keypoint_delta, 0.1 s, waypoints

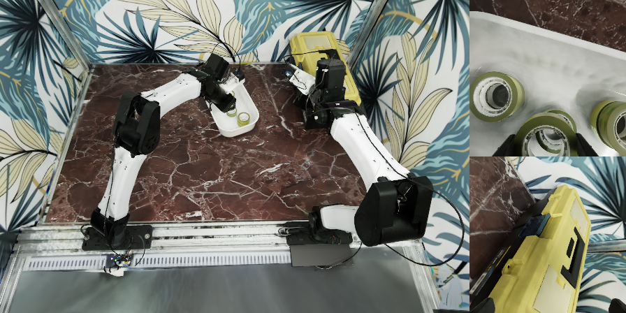R 244 593 576, 9 49 87, 47 -79 39, 89. L -14 784 651, 39 85 34, 64 1 -77, 46. Camera 842, 1 88 47, 100 -1 0

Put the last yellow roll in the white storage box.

R500500500498502499502494502 L506515498495499503512501487
